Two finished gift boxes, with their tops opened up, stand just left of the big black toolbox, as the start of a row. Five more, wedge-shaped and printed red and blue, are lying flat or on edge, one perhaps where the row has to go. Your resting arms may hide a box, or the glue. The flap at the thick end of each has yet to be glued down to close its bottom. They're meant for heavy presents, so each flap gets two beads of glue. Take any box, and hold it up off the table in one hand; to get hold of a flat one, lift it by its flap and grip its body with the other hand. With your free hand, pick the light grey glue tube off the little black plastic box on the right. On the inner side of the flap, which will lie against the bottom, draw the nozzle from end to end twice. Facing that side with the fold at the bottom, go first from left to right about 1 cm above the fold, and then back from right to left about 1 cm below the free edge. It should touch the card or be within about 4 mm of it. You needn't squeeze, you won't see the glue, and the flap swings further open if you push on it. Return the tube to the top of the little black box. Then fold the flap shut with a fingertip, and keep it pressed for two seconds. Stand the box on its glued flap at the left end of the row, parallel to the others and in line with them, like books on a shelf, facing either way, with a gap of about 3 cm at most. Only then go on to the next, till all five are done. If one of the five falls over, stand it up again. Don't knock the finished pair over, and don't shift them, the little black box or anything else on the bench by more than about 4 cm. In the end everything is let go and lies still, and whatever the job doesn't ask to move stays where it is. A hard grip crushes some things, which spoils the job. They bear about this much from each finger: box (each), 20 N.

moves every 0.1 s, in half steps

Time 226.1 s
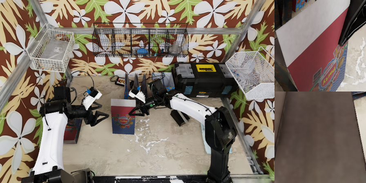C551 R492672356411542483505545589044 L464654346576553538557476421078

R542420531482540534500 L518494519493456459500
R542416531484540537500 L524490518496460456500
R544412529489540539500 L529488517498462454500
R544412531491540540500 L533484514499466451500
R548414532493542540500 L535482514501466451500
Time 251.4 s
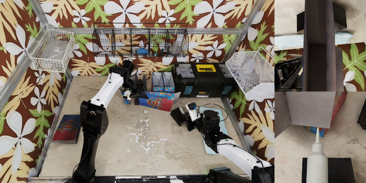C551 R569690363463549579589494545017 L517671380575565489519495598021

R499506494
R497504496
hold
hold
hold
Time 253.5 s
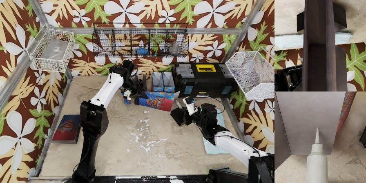C551 R565685369461547579588493548017 L517671380575565489519495598021

R495432515519500503500
R494432513519500503500
R494432513519500503500
R494432511519500503500
R494430511519500503500
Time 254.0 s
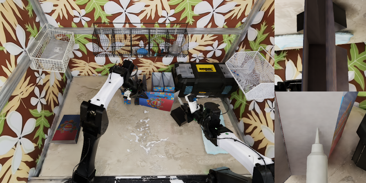C551 R565676370460539583588490547017 L517671380575565489519495598021

R492430512519500503500
R494436511517500503500
R494444511515500503500
R506466499511502502500
R514478489509504503500
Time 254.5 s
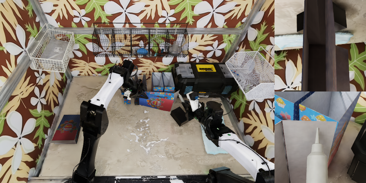C551 R565669370459533585588488547017 L517671380575565489519495598021

R520488484506506501500
R518502485504506501500
R514506485
R510502486504504499500
R510492486506504501500
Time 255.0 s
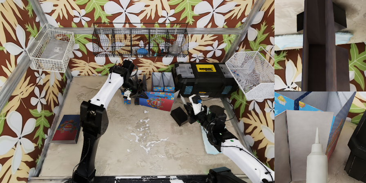C551 R567669366460531586588488545017 L517671380575565489519495598021

R510490486506504501500
R510492488506504501500
R510494488504504501500
R507496495
R506496499
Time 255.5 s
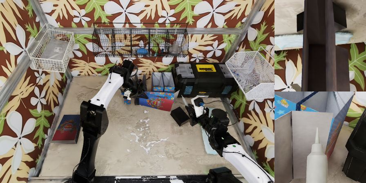C551 R568668363461527588589486544017 L517671380575565489519495598021

R504500501
R504502501
R505502503
R505500503
R505500503
R505500503
R502500502
R530508499496502499507
R560514495489502498500
R564518493487500498500
R542536497477494498500
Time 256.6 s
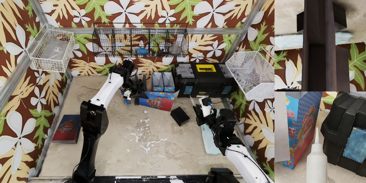C551 R580671364468532589592488537017 L517671380575565489519495598021

R523550506469488497500
R514548512469488497500
R504552522469492497500 L484492477507510503500
R487554529471492495500 L467484451511520504500
R482556536471494495500 L458478438513524506500
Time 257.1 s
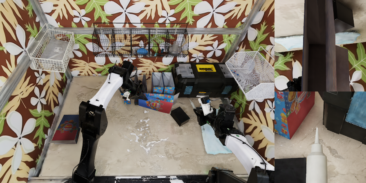C551 R583684367467551579591496541017 L515669375574565486524493597021

R465556533470498493500 L463480427517528505500
R452552529472502493500 L470494422517530505500
R442552527472504491500 L477510417518532507500
R450550517474508492500 L502522420519536507500
R461546507479510494500 L524528429521538506500
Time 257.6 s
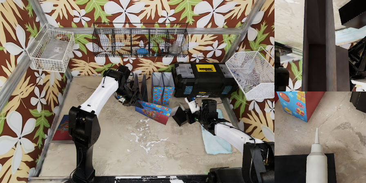C551 R572696371468567567590499543017 L511667359571567478542485590021

R471536499485510495500 L536528443519536505500
R484528503489508498500 L542526472517528503500
R495522505496506499500 L538522497515520503500
R499518508 L537522512513514504500
R497514509 L534524520511512504500
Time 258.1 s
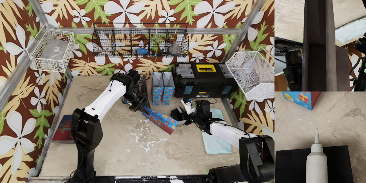C551 R570701371471571564591500540017 L519667352568568472556477580021

R497514505 L530534521507510505500
R496516501 L528538517503508506500
R496516501 L523536516503508506500
R496516501 L523532516503506506500
R494516501 L523530516503506506500
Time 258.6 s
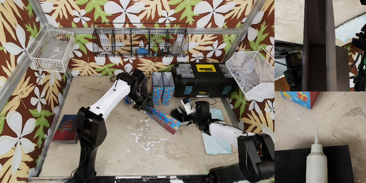C551 R570703371471571565592500540017 L523668352567568471560474576021

R494516501 L523532514503506508500
R494512501 L517532513501504508500
R496510501 L510532512499504508500
R496508501 L504532511499502508500
R496508501 L502532512499500508500
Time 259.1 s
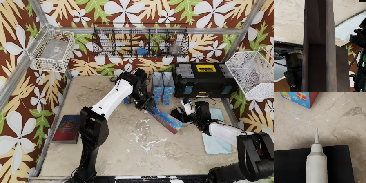C551 R570703371472570565592500540017 L526668353566569470561473574021

R496508499 L502532512499500508500
R496508499 L502532512499500508500
R496504499 L502530510499500506500
R496502499 L503520508
L503506504
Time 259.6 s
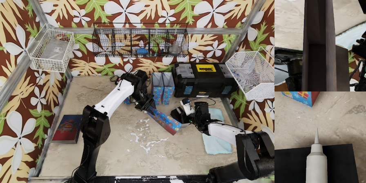C551 R569704371471571565592500540017 L526672354564571469562476575021

hold
hold
hold
hold
R500500500498500500536
R500500500500500500536
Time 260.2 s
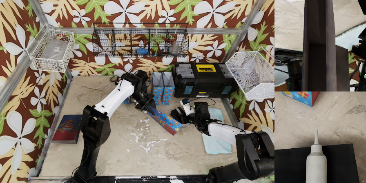C551 R569704371471571565592500540042 L526672354564571470562476574021

R500500500500500500520
hold
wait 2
R503472495
R504446491
R507422484504490499500
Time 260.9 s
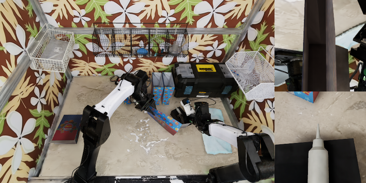C551 R569702370471572564591501540052 L526672354564571470562476574021

R510404486510480500500
R510412474512466500500
R511428461512454500500
R509434450512446498500
R504430444514440499500
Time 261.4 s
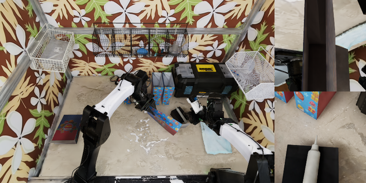C551 R574688366462566564584496555052 L526672354564571470562476574021

R502424443518436501500
R499426437519434503500
R494432434519432503500
R489434429519432503500
R483438430519432505500
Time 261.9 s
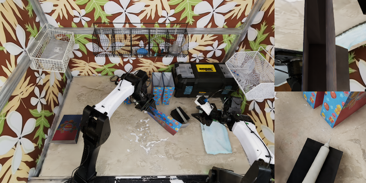C551 R579676359444560556562486577052 L526672354564571470562476574021

R479442431519432505500
R473454438518434507500
R467462441516434509500
R449472452514444510500
R435478465512452510500
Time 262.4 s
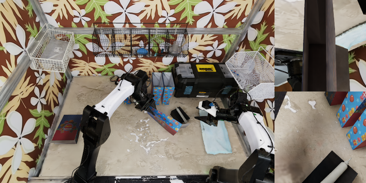C551 R576671353428557540532475592052 L526672354564571470562476574021

R425486465508468511500
R421494465504480511500
R443502451500492512500
R463500440500500510500
R473498438499502508500
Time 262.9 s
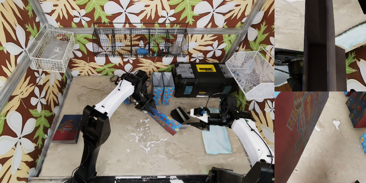C551 R565672345423554534521472594052 L526672354564571470563476574021

R473502438497502509500
R475502452495500507500
R474504466493500505500
R470504479493500505500
R470506481492502503500
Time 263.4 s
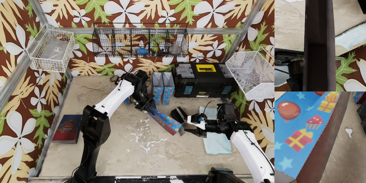C551 R559674338422553533521472594052 L526672354564571470563475574021

R477504486494504503500
R483502495496504503500
R488504500
R486506502
R486506502
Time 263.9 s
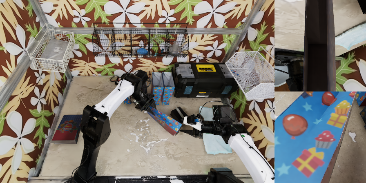C551 R556675338422552533521473594052 L526672354564571470562476574021

R486508502
R490506502
R494504499
R496500499
R495498497
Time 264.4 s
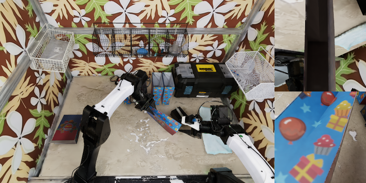C551 R555676339422553534523474594052 L525672354564571470562476574021

R495496497
R495496497
R495496497
R495496497
R495496497
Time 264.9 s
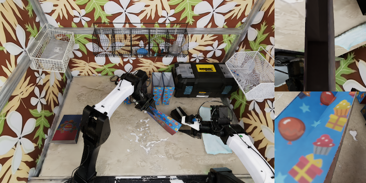C551 R555676339422553534523474594052 L525672354564571470562476574021

R495496497
R495496497
R498496498
R498496498
R498496498
R498496498
R498496498
R498496498
R498496498
R498496498
R498496498
R498496498
R498496498
R498496500
R498496500
hold
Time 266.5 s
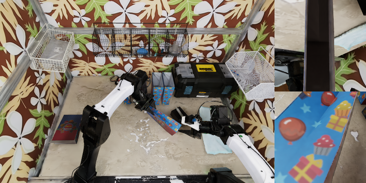C551 R554676338422553533523475594052 L525672354564571470562476575021

hold
hold
hold
hold
hold
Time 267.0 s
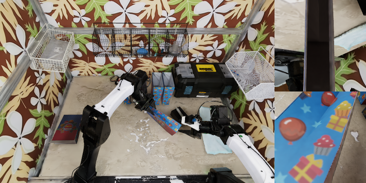C551 R554676338422553533523475594052 L525672354564571470562476575021

hold
hold
hold
hold
hold
